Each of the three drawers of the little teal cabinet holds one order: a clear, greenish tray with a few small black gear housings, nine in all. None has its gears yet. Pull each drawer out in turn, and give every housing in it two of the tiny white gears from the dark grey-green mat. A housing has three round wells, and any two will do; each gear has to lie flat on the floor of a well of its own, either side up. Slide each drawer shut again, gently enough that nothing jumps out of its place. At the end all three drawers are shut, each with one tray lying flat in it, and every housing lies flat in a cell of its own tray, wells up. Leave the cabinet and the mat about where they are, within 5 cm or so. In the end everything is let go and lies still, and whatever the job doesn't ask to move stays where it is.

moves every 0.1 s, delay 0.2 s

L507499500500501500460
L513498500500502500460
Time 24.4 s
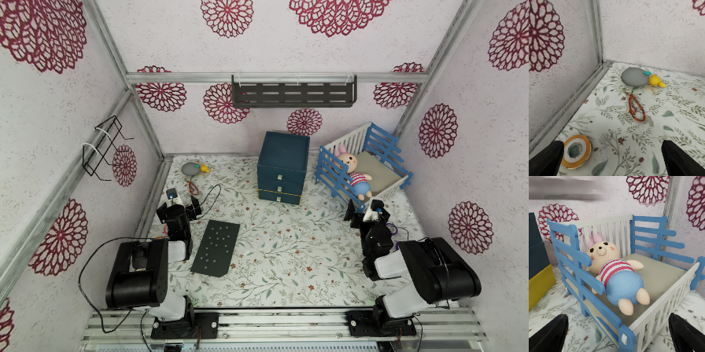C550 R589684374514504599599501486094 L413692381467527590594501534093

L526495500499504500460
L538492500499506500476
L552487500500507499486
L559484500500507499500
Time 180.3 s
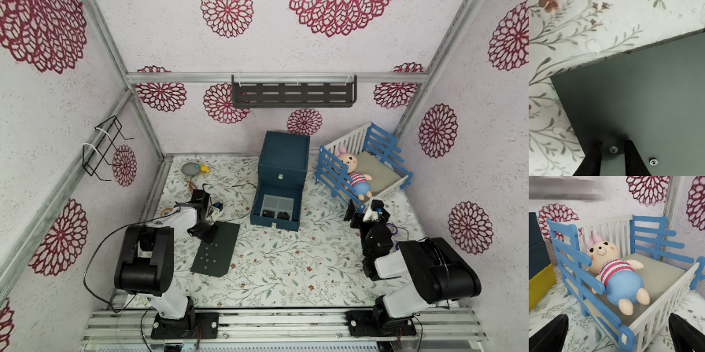C550 R589684374514504599599501486094 L443718354509598516590499456014

L500499500500500500494
L500493502502500500494
L500488504504500500494
L501478508508500499494
L501467511512500499494
L505462515513502499494
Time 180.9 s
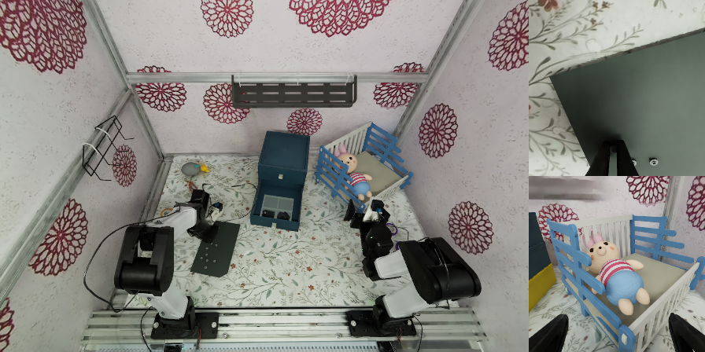C550 R589684374514504599599501486094 L443718355509598516590499456006

L508463518511504499494
L516463523508509499494
L523462526507512500494
L534456529506517500494
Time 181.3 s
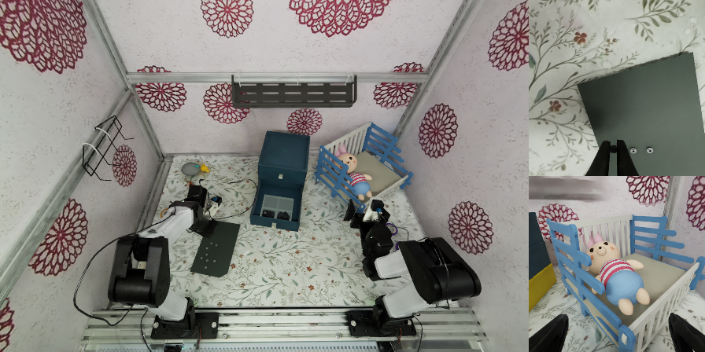C550 R589684374514504599599501486094 L444709359510596526589503455006

L539456527504520501494
L542455523503522501494
L544454518503523502494
L547455512502524502494
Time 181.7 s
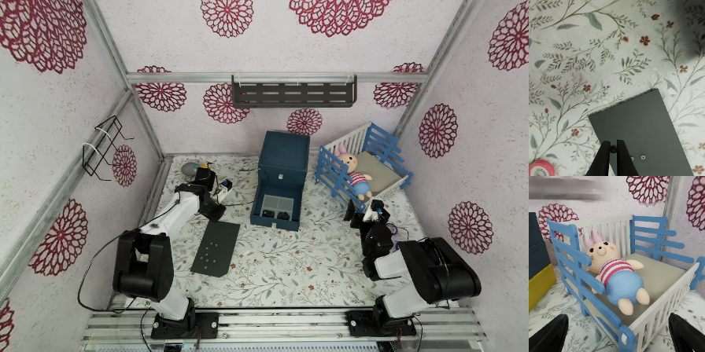C550 R589684374514504599599501486094 L454695370514594532581508441006

L548456508502525502494
L550461501501526502494
L550465495501527503494
L553477488499528504494
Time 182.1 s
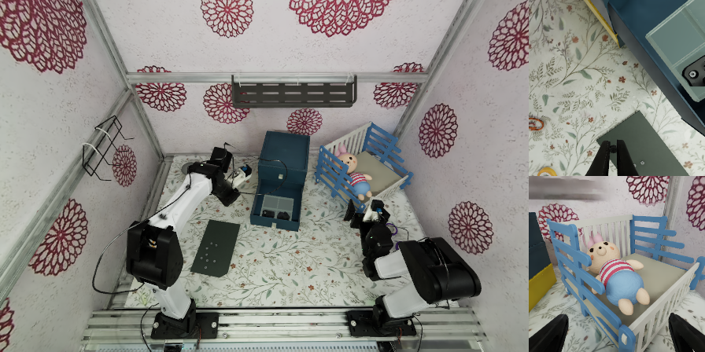C550 R589684374514504599599501486094 L469680378521592533564513424006

L555487484498530505494
L555506479495530506494
L553520475493530507494
L542530477491525508494
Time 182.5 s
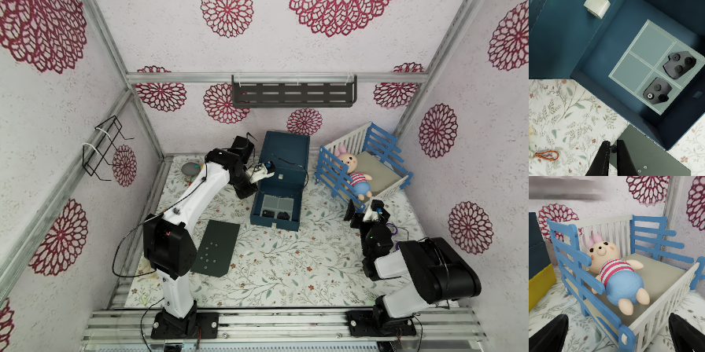C550 R589684374514504599599501486094 L489673377527593526535516408006

L533533482491520507494
L518534490491512506494
L509534495491507505494
L504527498493503504494
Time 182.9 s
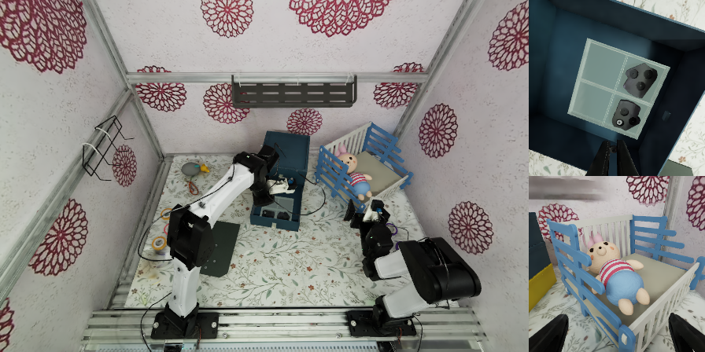C550 R589684374514504599599501486094 L501683371524596511513508401006

L504520499495502503494
L504509499497501501494
L504502499
L504498500
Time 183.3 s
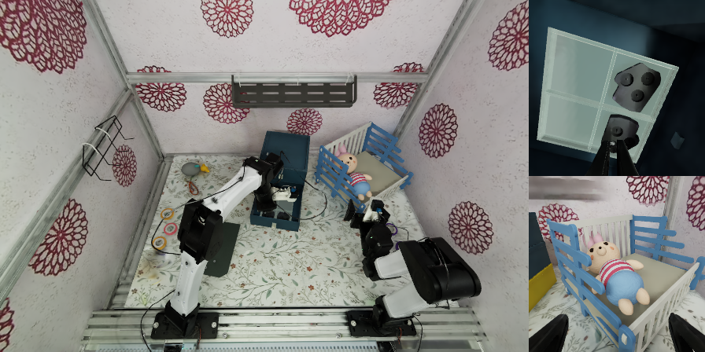C550 R589684374514504599599501486094 L502694370519598503509501400006

L505498499
L505498499
L505499499
L504500499
L504500499499501500494
L504501498
L504501498
L504503498
L504504498499501500494
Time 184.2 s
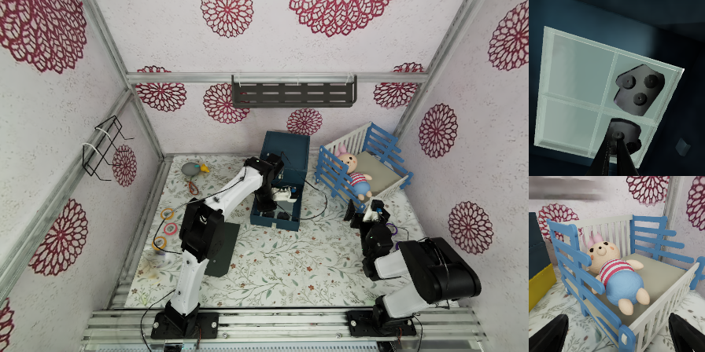C550 R589684374514504599599501486094 L502695370518598502509500400006

L503505498
L503506497498501501494
L503505497
L503504497
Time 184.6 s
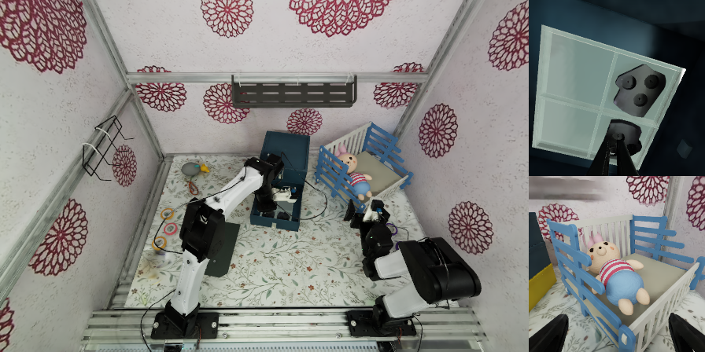C550 R589684374514504599599501486094 L502695370518598502509500400006

L503502497
L504500498
L504499498
L503499498
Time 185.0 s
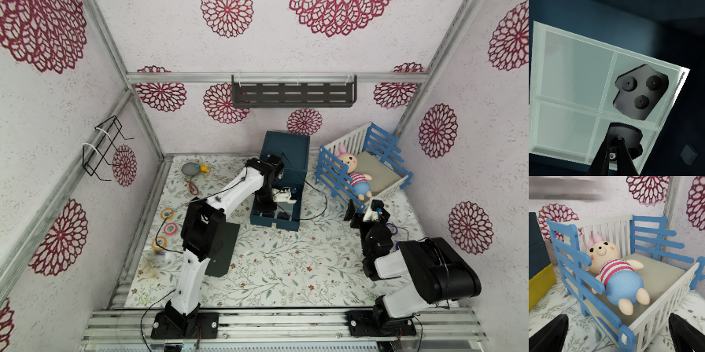C550 R589684374514504599599501486094 L502697370517598500509499400006

L503499499
L502499499
hold
hold
hold
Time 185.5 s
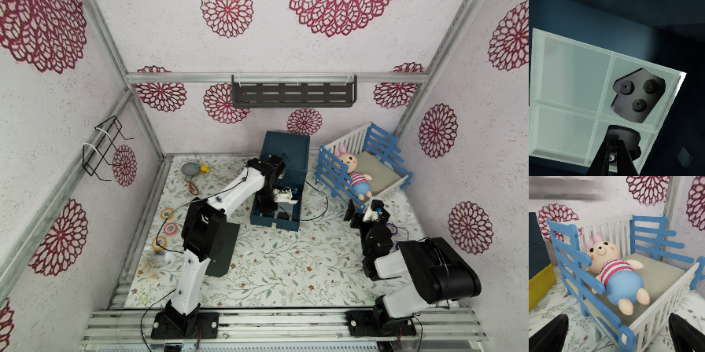C550 R589684374514504599599501486094 L503696370517598501508499400006

hold
L501499498
L501499498
hold
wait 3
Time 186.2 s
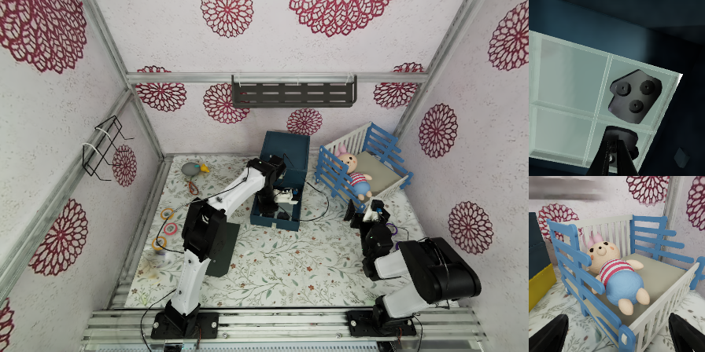C550 R589684374514504599599501486094 L503696370517598500508499400006

L500499500500500499514
L500500500500500499508
L500500500500500499506
hold
L499494501502499499500
L499488501503499498500
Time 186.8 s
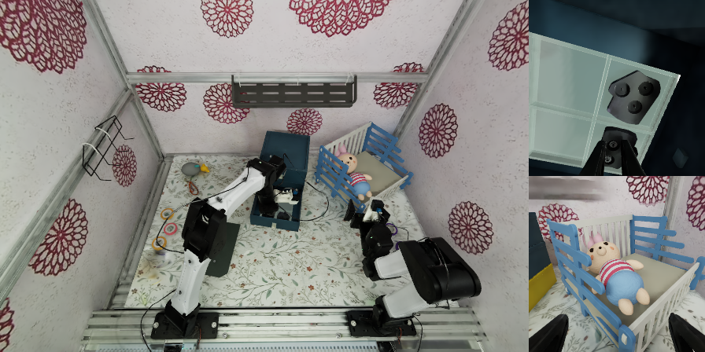C550 R589684374514504599599501486094 L503696369518598500508498400014

L498475501506499496500
L498461501509499494500
L493446500512499492500
L488438499514499490500
L474445497515498491507
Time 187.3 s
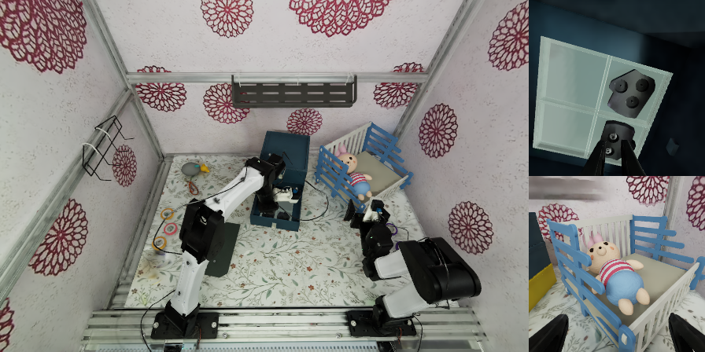C550 R589684374514504599599501486094 L503692369520598503508502400014

L462455497514497491506
L452471500514497493500
L450481503514497494500
L453495501513498496500
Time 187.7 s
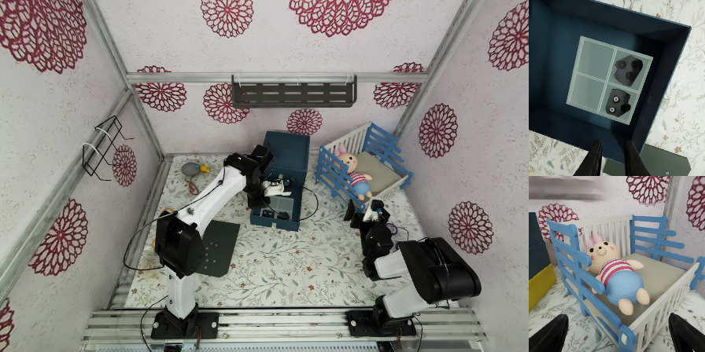C550 R589684374514504599599501486094 L495676366528595516512513402020

L456503500512499497500
L460516497509500498500
L463524496508501498500
L465533493505502499500
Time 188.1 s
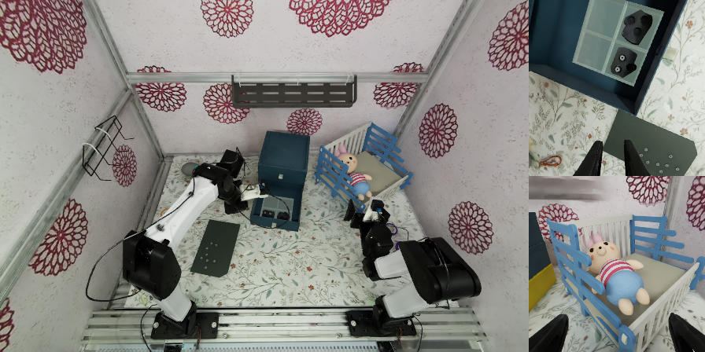C550 R589684374514504599599501486094 L477677363529593523518519403020

L466538491504502499500
L467539489504502500500
L467539488503503500500
L472535489503505500500
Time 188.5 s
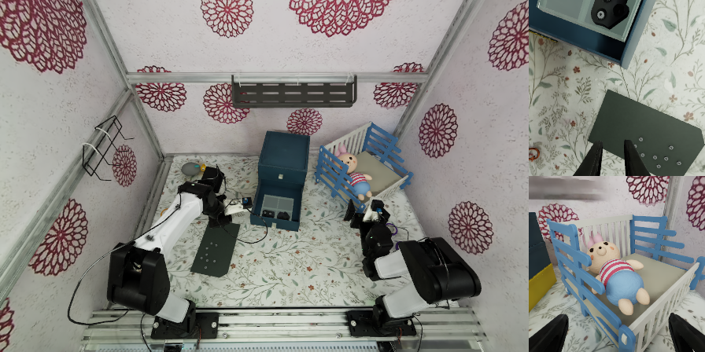C550 R589684374514504599599501486094 L464691357528594521520516403020

L476532491502507500500
L484527494501508500500
L489524496500508500500
L495524497497507500500
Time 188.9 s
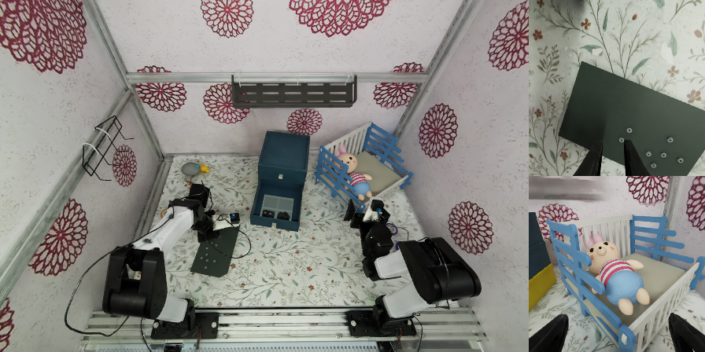C550 R589684374514504599599501486094 L454704350527595516518512402020

L497527495494505500500
L499524495493503500500
L499519495494502500500
L499512496497501499500
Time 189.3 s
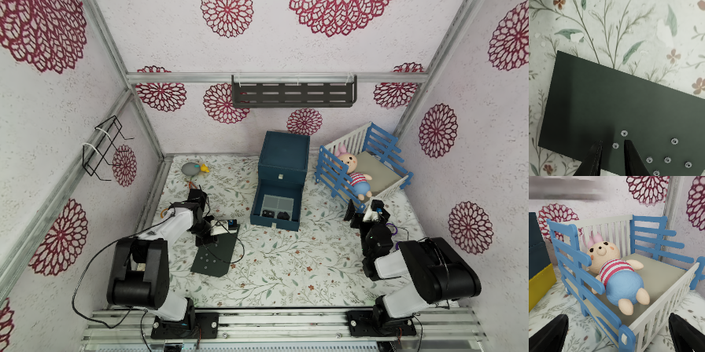C550 R589684374514504599599501486094 L452712349527596510513506401020

L499507498
L499505498499500499500
L499505498
L499506498
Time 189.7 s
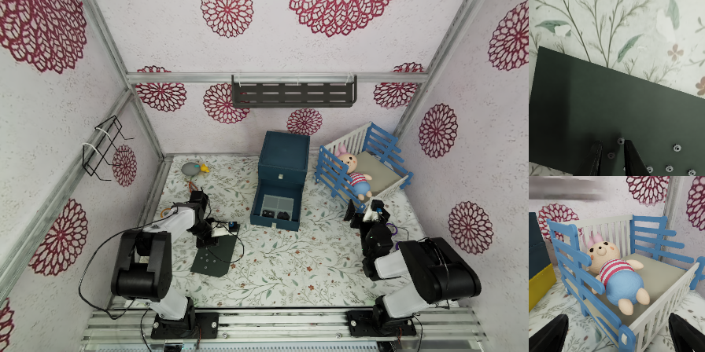C550 R589684374514504599599501486094 L451715348527596507512503401020

L499505498
L499505497498500500500
L498506497
L498506497
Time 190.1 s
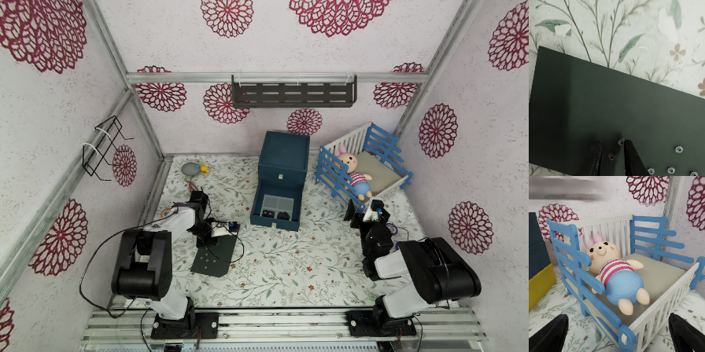C550 R589684374514504599599501486094 L451715348527596506512503401020

L498505497
L499506497498500500500
L499507496497500500500
L499508496497500500500
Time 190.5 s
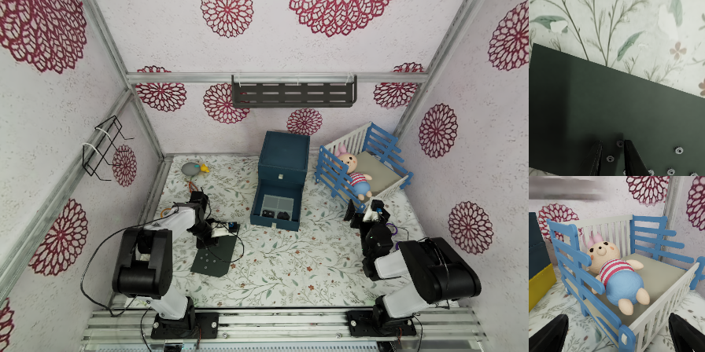C550 R589684374514504599599501486094 L451716348527596505513502401020

L499506496
L499504497
L499503498
L499503498
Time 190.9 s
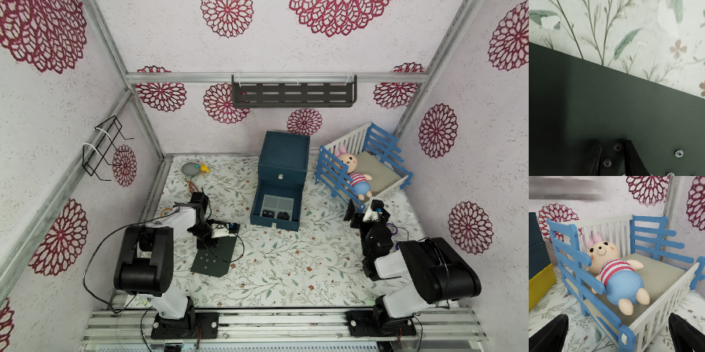C550 R589684374514504599599501486094 L451718347527596503513500401020

L499503498
L499502498
hold
hold
hold
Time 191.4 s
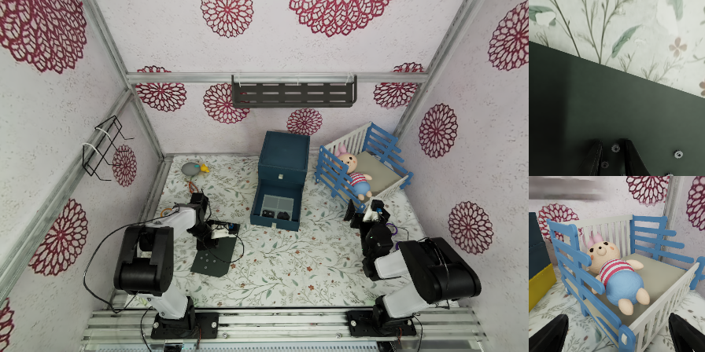C550 R589684374514504599599501486094 L451718347527596503513499401020

hold
L500500500499500499479
L500500500499500500479
L500499500500500500494
L500498501500500500494
L500494503502500500494
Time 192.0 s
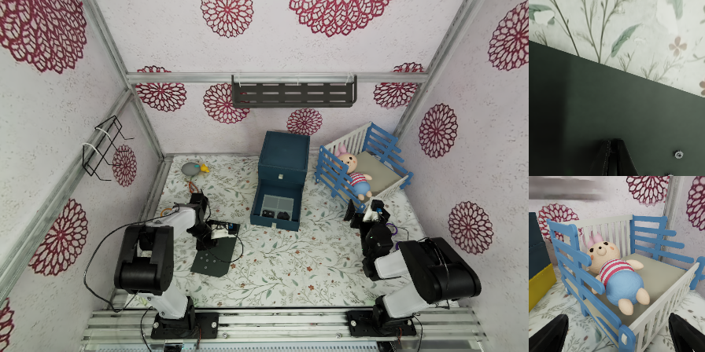C550 R589684374514504599599501486094 L451718347527596502513499401006

L500490505504500500494
L500480508508500500494
L501470512513500499494
L502464516514501499494
L504465517513501499494
L509464524510501499494
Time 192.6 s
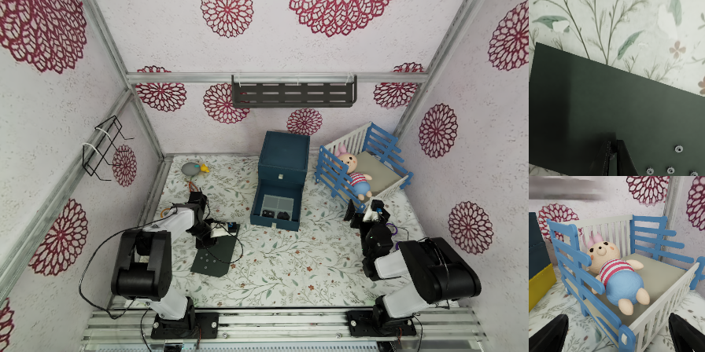C550 R589684374514504599599501486094 L451714348528596509513505401006

L513460529509502499494
L521451535509503499494
L527448536508503499494
L534450531505503498494
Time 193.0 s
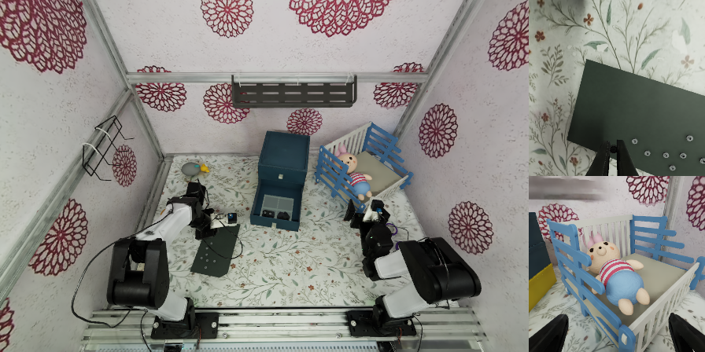C550 R589684374514504599599501486094 L453703356529594519511516402006

L537452527503503498494
L540454520502503498494
L542455517502503498494
L545457511501504498494
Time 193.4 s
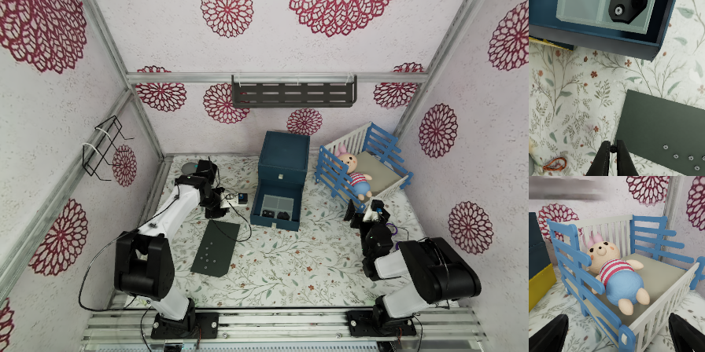C550 R589684374514504599599501486094 L464687369533591525504525403006

L547459508500504498494
L550467501498504498494
L552474496497504498494
L554490489494504500494
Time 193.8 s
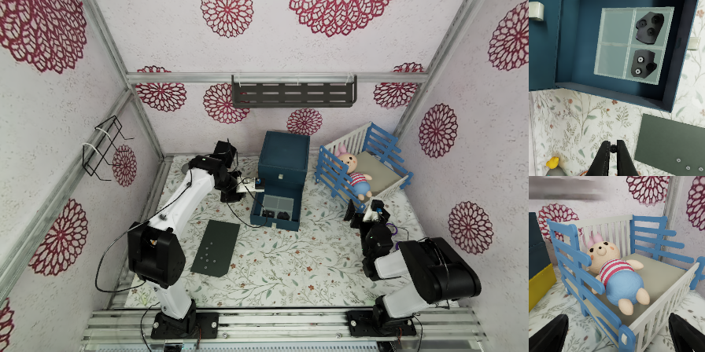C550 R589684374514504599599501486094 L481672374538589526497529404006

L555502485492505501494
L553519481489504504494
L549531479487504506494
L537538483488502507494
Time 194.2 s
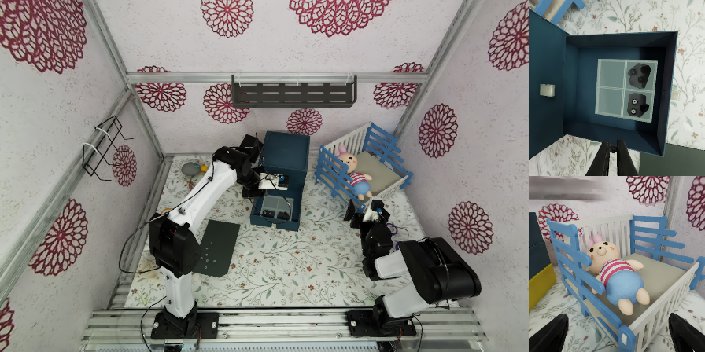C550 R589684374514504599599501486094 L500670371541590517488524404006

L526540488489500507494
L513537496491498507494
L506534501493497507494
L502526504495497505494
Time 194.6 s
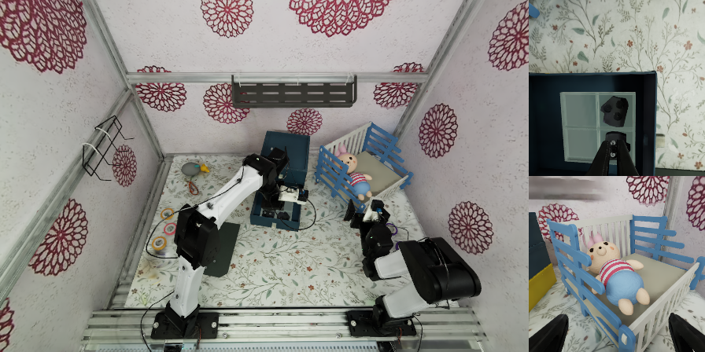C550 R589684374514504599599501486094 L513683365535594501480508402006

L501519504497498504494
L501509504499498503494
L502503504
L502500504
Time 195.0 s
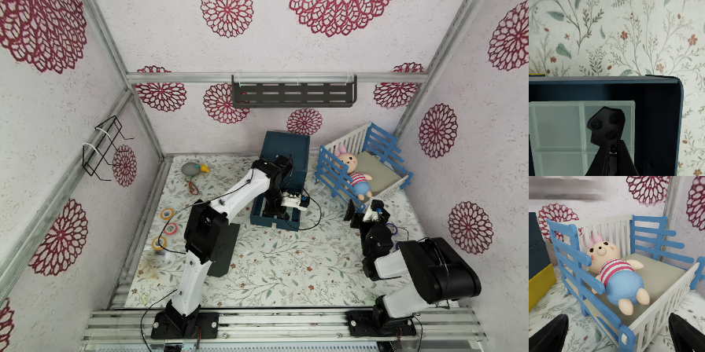C550 R589684374514504599599501486094 L513693364530595494480500402006

L501499504
L501500503
L501500503
L501501503
L500502503
L500502503
L500503502
L500505502500499502494
L500508502499499503494
L500508502499499503494
L500507503
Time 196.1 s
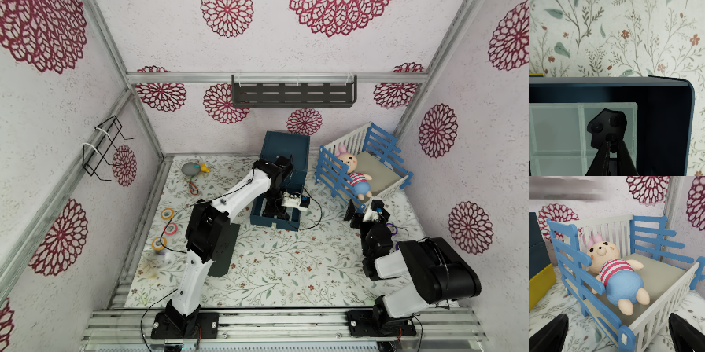C550 R589684374514504599599501486094 L514694365529595493481499402006

L500502503
L501499503
L501499503
L501499503
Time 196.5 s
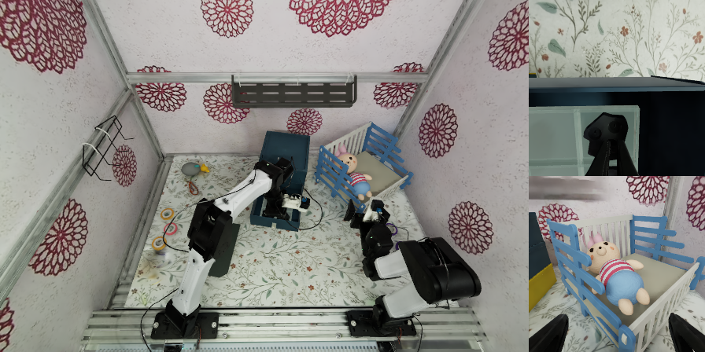C550 R589684374514504599599501486094 L514696365528596492481497402006

L501499503
L501499502
hold
hold
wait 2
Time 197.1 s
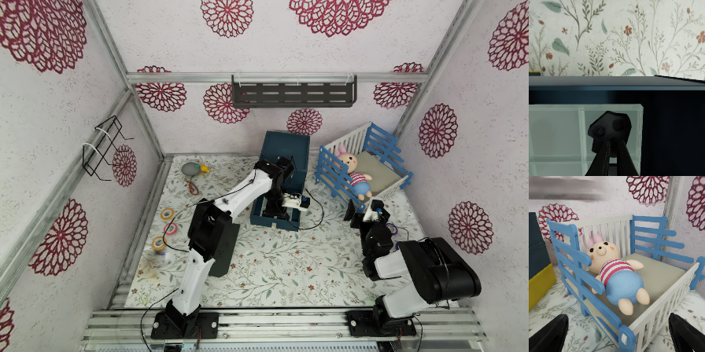C550 R589684374514504599599501486094 L514696365527596493482498402006

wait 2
L499499500500500500514
L499499500500500500509
L499499500500500500506
hold
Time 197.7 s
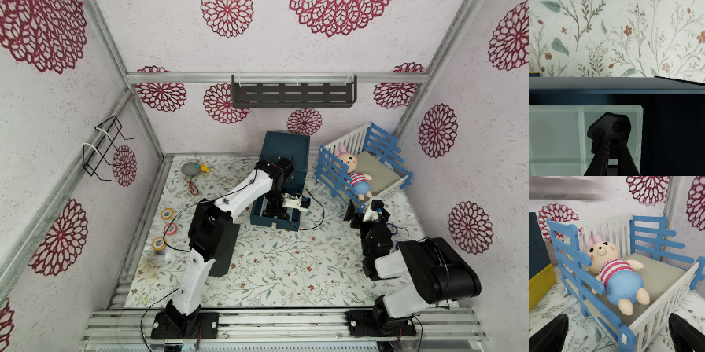C550 R589684374514504599599501486094 L514696365527596493482498402012

L499493500501500499500
L499487501502500498500
L499473500505500496500
L499460500508500494500
L492445500512499491500
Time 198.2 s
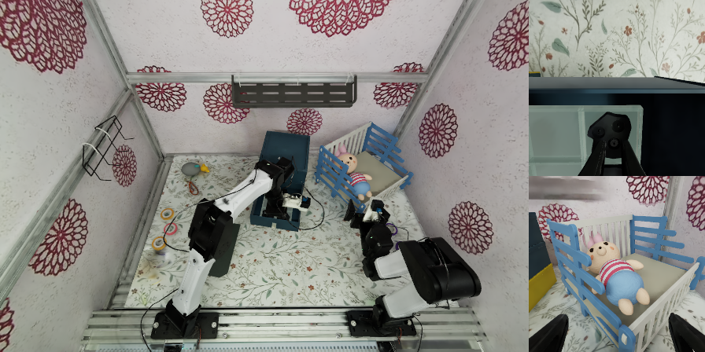C550 R589684374514504599599501486094 L514696366527596494482499402014

L486433502515498489500
L470436505516496490507
L457448509516494491507
L441469512514491494500
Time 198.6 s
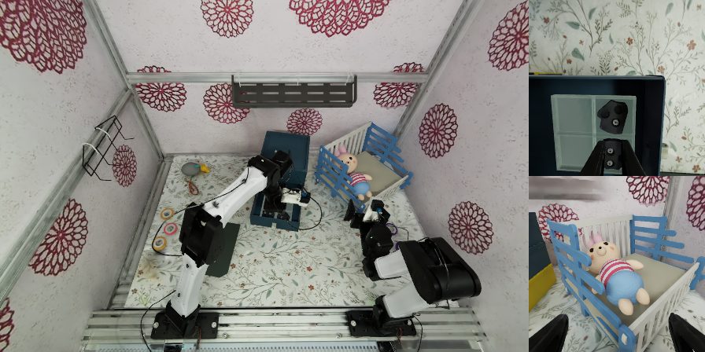C550 R589684374514504599599501486094 L512683365534594503483509402016

L434480514515491496500
L435492511514491497500
L439498509514493498500
L446511503511494499500
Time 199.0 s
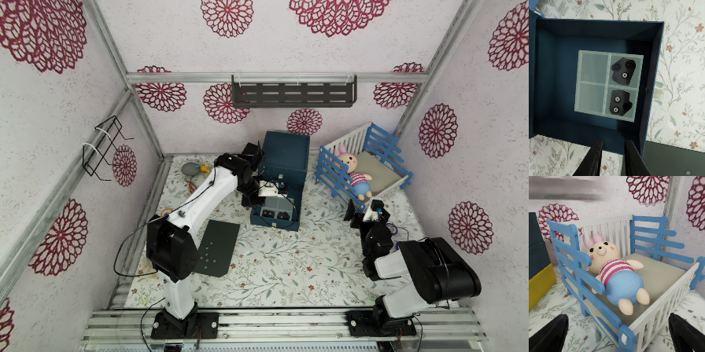C550 R589684374514504599599501486094 L493674367537592516495519402021

L451521500509496500500
L456532493506497500500
L460538489503498499500
L463541484502498498500
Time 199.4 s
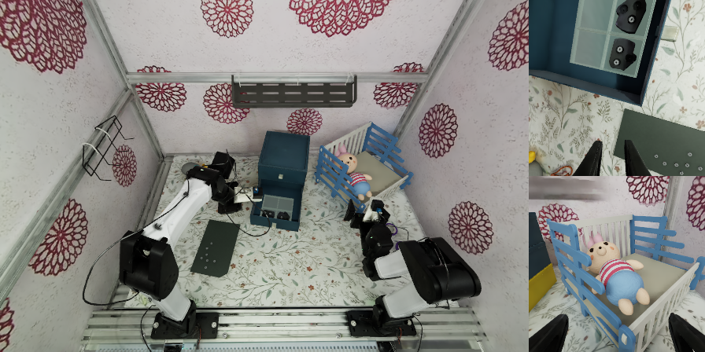C550 R589684374514504599599501486094 L471683364533592523506522403021

L465541482501498497500
L468537483500498497500
L470532486501497497500
L473524491502496497500
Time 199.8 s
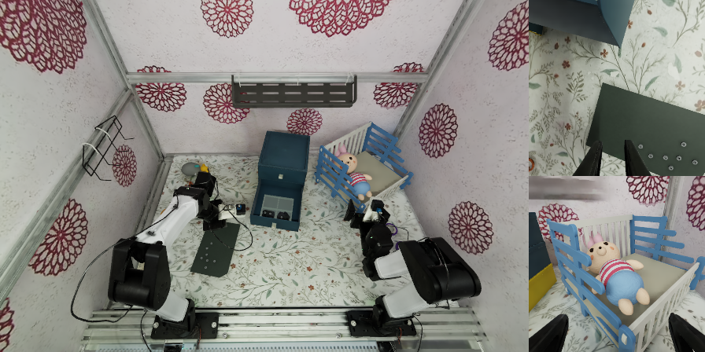C550 R589684374514504599599501486094 L459698357530594518511515402021

L475518492502496497500
L482511496502498497500
L489509497502499497500
L497514495498501497500
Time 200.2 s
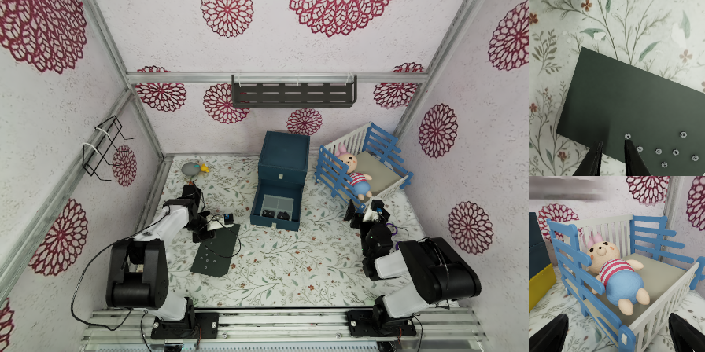C550 R589684374514504599599501486094 L448707352529594516519511402021

L501521492494501497500
L502522491493502497500
L502519491494501497500
L502512493497501497500
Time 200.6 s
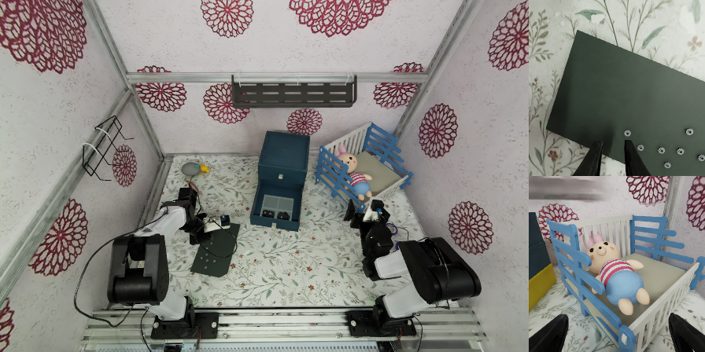C550 R589684374514504599599501486094 L446712351529595513520507402021

L502507494499501497500
L502505495499501497500
L502504495499501497500
L502505495499501497500
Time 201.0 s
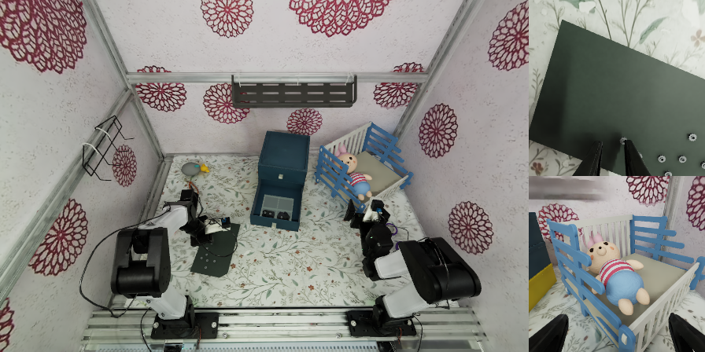C550 R589684374514504599599501486094 L446715351529595509520503402021

L501504495499501497500
L501504495
L501504495
L502504495
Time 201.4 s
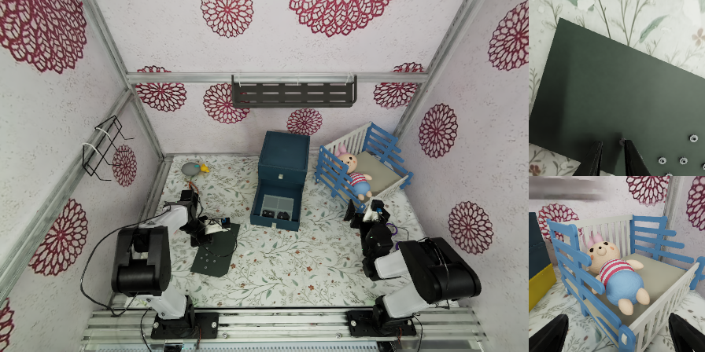C550 R589684374514504599599501486094 L446716351530595508520502402021

L502504495
L502506494498501497500
L502508492497501497500
L502508492497500497500
